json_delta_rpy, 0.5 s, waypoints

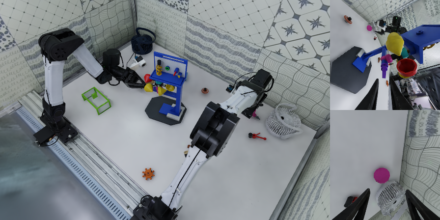R 605 -303 93, 56 -2 -83, 83 -5 56, 69. L 359 116 131, 18 -98 -5, -40 -12 91, 23. Camera -112 -423 856, 46 40 -79, 66 -75 0

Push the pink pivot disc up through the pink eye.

{"right": {"position": {"x": 2.4, "y": -7.2, "z": -16.5}, "rotation": {"roll": -0.1, "pitch": 2.9, "yaw": -0.7}, "grip": 0.80}, "left": {"position": {"x": 0.2, "y": -0.1, "z": 0.2}, "rotation": {"roll": 0.0, "pitch": -0.1, "yaw": 0.0}}}
